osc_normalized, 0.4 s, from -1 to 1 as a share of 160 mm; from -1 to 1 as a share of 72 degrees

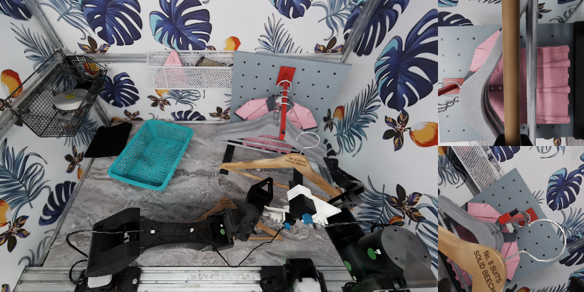R 165 -263 423, 97 25 2, 12 -55 83, 93. L 244 -220 241, 83 -56 -3, -2 2 -100, 10. Camera -55 -61 798, 63 0 -78, 0 -100 0

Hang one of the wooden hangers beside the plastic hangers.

[0.000, 0.000, 0.000, 0.000, 0.000, 0.000, -1.00, 0.173, 0.092, 0.018, -0.001, 0.000, 0.038, 1.00]
